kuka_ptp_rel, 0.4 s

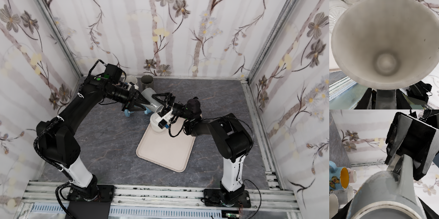R joints 29 112 53 72 -45 -80, 365 34 240, 26 95 15, -3 -15 99, 79. L joints -16 98 92 -61 57 -46, 321 69 272, -3 -85 -52, 30 -51 81, 32. Camera -142 -36 921, 56 2 -83, 4 -100 0

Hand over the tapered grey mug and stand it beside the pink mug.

R: PTP_REL {A1 -0.09, A2 -0.23, A3 0.08, A4 -0.60, A5 -0.43, A6 0.01}
R: GRIP(37.8)
L: PTP_REL {A1 0.25, A2 0.15, A3 -0.12, A4 0.02, A5 0.81, A6 0.65}
L: GRIP(0.0)
